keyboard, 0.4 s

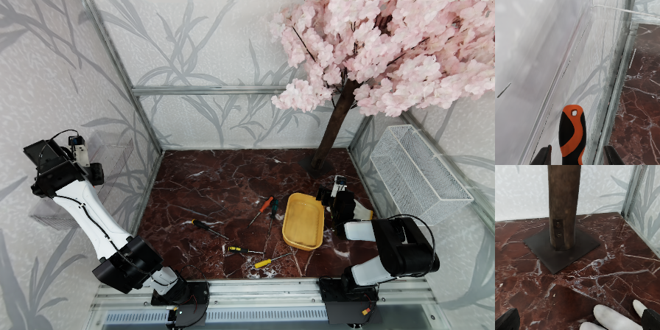R 383 774 511, 19 30 93, 98 -3 -19, 94. L -517 525 404, -41 68 61, 91 23 35, 39. Camera 886, 0 77 64, 100 0 0

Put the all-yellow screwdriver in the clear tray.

L> d9 r53 s12
